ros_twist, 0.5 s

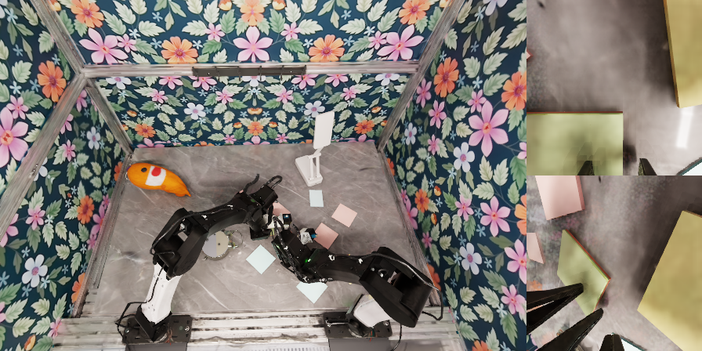R 256 -72 44, 60 34 -72, -60 -39 -69, 0. L 303 -28 21, 2 -25 -97, -100 -9 1, 30. Camera -111 -15 988, 57 -1 -82, -2 -100 0

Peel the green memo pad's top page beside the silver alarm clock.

right_twist: {linear: {x: 0.000, y: 0.000, z: 0.000}, angular: {x: 0.00, y: 0.00, z: 0.00}}
right_gripper: {position: 0.000}
left_twist: {linear: {x: 0.001, y: -0.001, z: 0.000}, angular: {x: 0.01, y: 0.00, z: 0.01}}
left_gripper: {position: 0.000}
